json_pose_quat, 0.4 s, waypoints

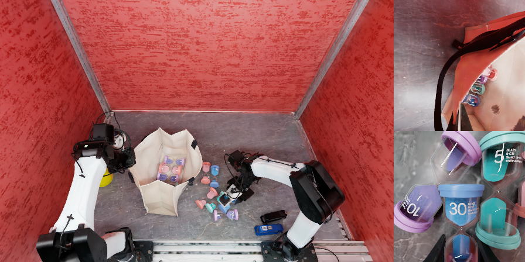R 199 -118 28, -24 25 -94, 77 63 -3, 37. L 278 294 206, 41 -24 -88, 20 -92 34, 2. Camera -120 58 888, 63 -2 -77, 0 -100 2
{"right": {"position": [0.199, -0.118, 0.028], "rotation": [0.161, -0.424, -0.889, -0.061], "gripper": 0.037}, "left": {"position": [0.278, 0.294, 0.206], "rotation": [0.152, 0.961, 0.133, 0.190], "gripper": 0.002}}

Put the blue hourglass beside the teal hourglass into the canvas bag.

{"right": {"position": [0.213, -0.107, 0.121], "rotation": [0.163, -0.434, -0.881, -0.090], "gripper": 0.033}, "left": {"rotation": [0.151, 0.961, 0.133, 0.190], "gripper": 0.000}}
